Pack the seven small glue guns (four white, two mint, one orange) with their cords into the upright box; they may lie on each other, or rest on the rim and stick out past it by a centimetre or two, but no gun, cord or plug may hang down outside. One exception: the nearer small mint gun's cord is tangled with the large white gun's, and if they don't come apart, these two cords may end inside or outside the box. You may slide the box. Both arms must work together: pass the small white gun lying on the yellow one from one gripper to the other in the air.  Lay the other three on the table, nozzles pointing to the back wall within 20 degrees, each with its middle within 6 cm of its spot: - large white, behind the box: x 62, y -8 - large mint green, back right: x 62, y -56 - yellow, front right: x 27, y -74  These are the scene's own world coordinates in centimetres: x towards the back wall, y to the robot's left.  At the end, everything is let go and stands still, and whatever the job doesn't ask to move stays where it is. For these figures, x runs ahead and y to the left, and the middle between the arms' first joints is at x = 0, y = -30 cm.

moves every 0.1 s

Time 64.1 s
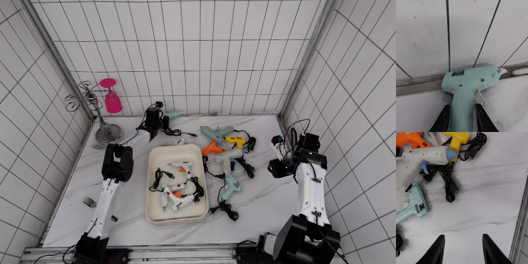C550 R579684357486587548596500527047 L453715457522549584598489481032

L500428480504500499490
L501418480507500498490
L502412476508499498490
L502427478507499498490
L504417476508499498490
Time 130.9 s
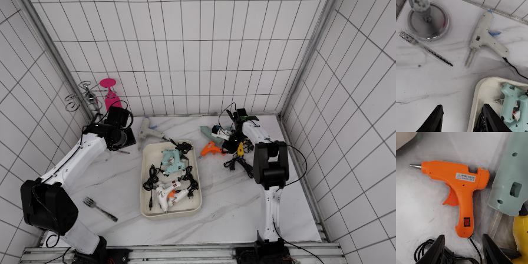C550 R534714401462591515544504590047 L423676384488584554594492533051

R492515508503498500500 L497491491501510504500
R493513508503498500500 L497494491501510503500
R493517505 L497494491501509503500
R494519502 L498493494502508502500
R495516501 L500493496502507501500
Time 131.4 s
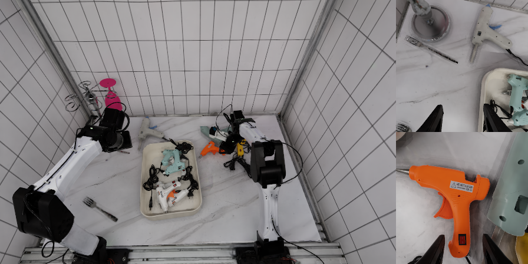C550 R531719404462591517543501590047 L421675380488584553597499524051

R496513500 L500494497502506500500
R497513499 L500494497502505500500
R497515498 L500494497502505499500
R497517497 L500494497502505499500
R498515496 L501495499503504499500
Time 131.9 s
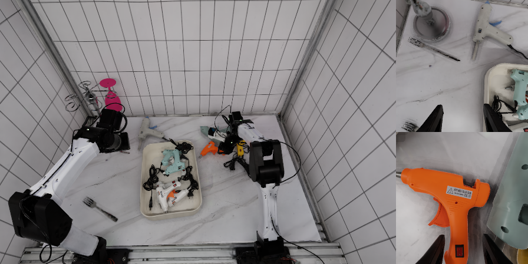C550 R530721406461590518542500591047 L419673378488584553598502520051

R499512495 L502496501503503498500
R501510495 L503497503503502498500
R502509495 L503496504503502497500
R502509495 L503496504503502497500
R502509495 L503496504503502497500
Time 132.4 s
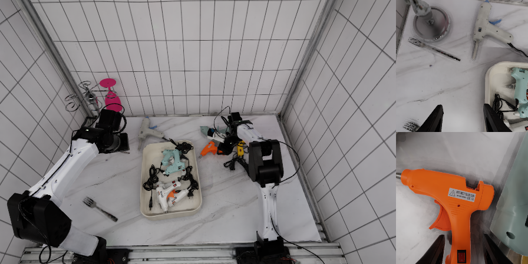C550 R529722405461590517541501591047 L419674377488584553598502519051

R503508496 L503496504503501498500
R503505499 L503496504503501498500
R503503500 L502497504
R502502500 L502499502
R502502500 L500499501
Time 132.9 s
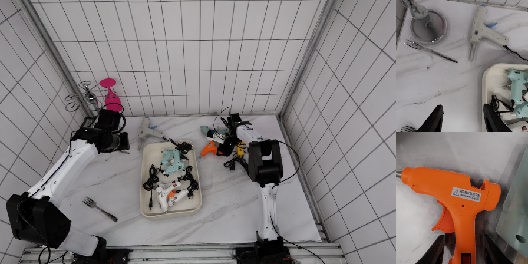C550 R529723404461591516541502591047 L420673378491583555598499518051

R502502500
R502502500
hold
hold
R501501500500500500460
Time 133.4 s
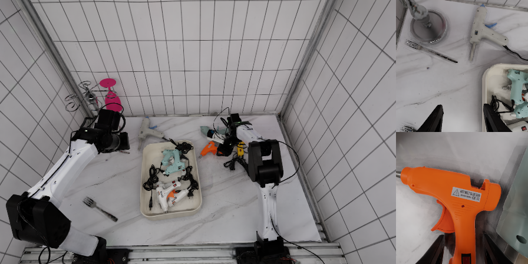C550 R529723404462591517542501591038 L420673378491583555598499518051

R500501500500500500460
R499501499500500501471
R499500497499499501472
R499500498499499501472
R499500498499499501472
R501478497
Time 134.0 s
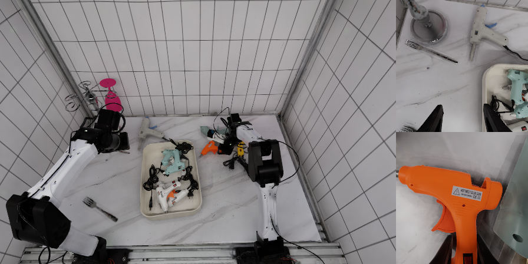C550 R529723405462591517542500591028 L420673378491583555598499518051

R503455496
R502436491500497501490
R500420491504494502490
R494417482508487502490
R493429484509488503490
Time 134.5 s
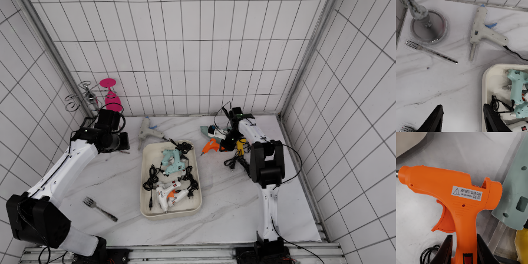C550 R530711401463592512538503592028 L420673378491583555598499518051

R489429480511483504490
R484430477512479504490
R480427471513475505490
R481435478512480505490
R479431476513478506490
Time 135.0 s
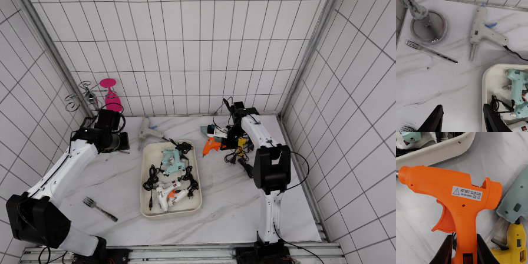C550 R528697393461591510519498598028 L420673378491583555598499518051

R478430474513476506490
R477426467513473506490
R480436472512479506490
R480434468512478506490
R480433465512477506490
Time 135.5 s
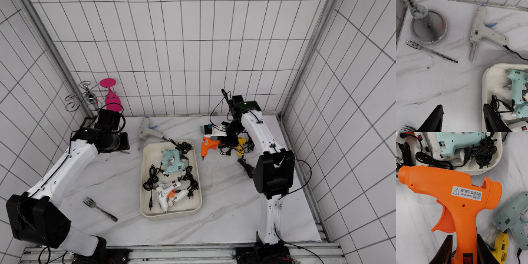C550 R523683386457590507494490599028 L420673378491583555598499518051

R478428462512474506490
R481438468511479506490
R487451473508486506490
R493467479505492505490
R495473485504495505490
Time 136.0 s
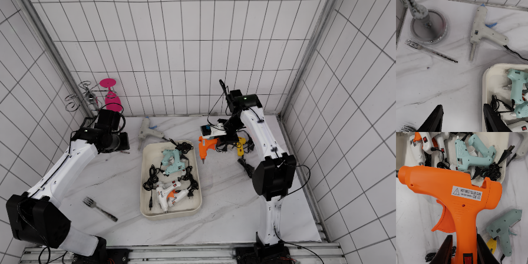C550 R520673380455589504477485596028 L420673378491583555598499518051

R494473488505496505490
R494472489505497506490
R494474491505498505490
R495478494505499504490
R496488497503499502490
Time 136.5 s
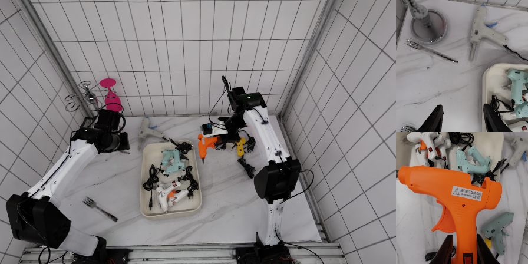C550 R519666377451587507475479595028 L420673378491583555598499518051

R498499500
R499505502
R500506503
R500506503
R500506503
R500506503
R500506503
R500505502
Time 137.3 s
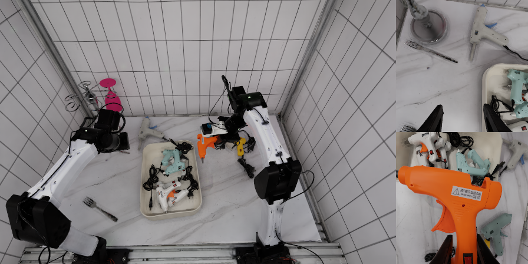C550 R518665377450587506475479594028 L420673378491583555598499518051

R501504502
R501502501
hold
hold
hold
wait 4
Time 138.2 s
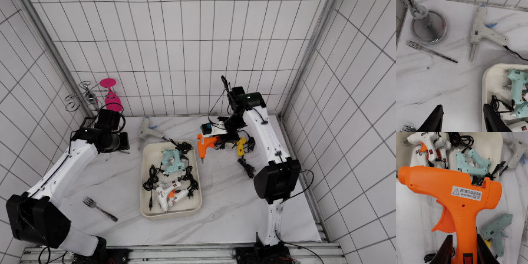C550 R518666377450587506475479594028 L420673378491583555598499518051

hold
hold
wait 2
R486498496500501500490
R472497492499501501490
R459496489499502501490
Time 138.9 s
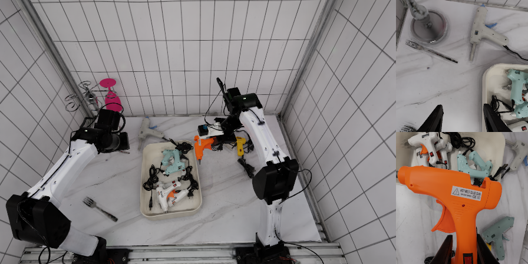C550 R513667375451587505473480594028 L420673378491583555598499518051

R469494492500503502490
R471493493500505502490
R470491494500506502490
R463488492501506502490
R470488493501505502490
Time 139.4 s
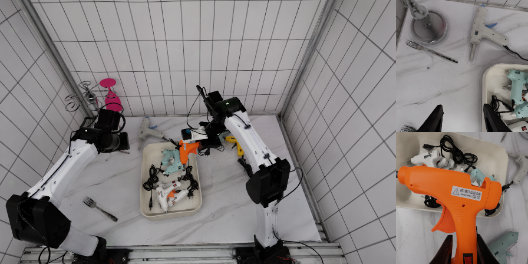C550 R501668371451587503474483595028 L420673378491583555598499518051

R469487495502505503490
R468487498502506503490
R461487497502506503490
R468490498502505503490
R467498498500506502490
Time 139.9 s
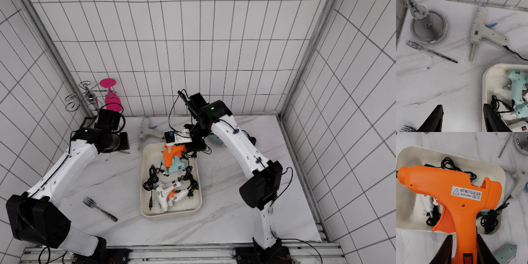C550 R486665365450586504476482595028 L420673378491583555598499518051

R467504499498507501490
R462507499498508501490
R466518497495509499490
R475527497492512497490
R486528501492513496490
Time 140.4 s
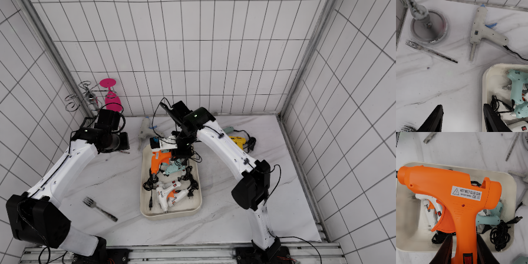C550 R475671361453588501482490598028 L420673378491583555598499518051

R492536504491513496490
R493541505492512497490
R493544504493511497490
R492529505496508499490
R489527507500507503490
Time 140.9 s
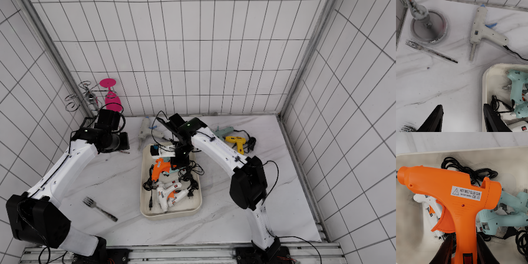C550 R474687360459591495493502600028 L420673378491583555598499518051

R487531508502507505490
R488538505502507505490
R490523504503506505490
R488511507505506506490
R488504507505505507490
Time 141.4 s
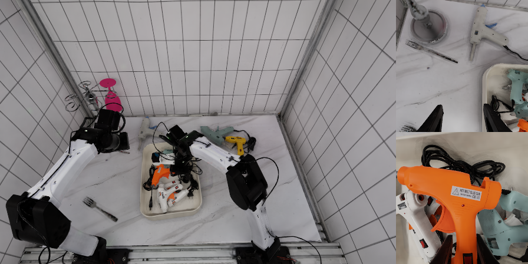C550 R472702362457590499499501600028 L420673378491583555598499518051

R490507502503505506490
R492508499501504504490
R494508496499503503490
R496508494498503502490
R497509492497503501490
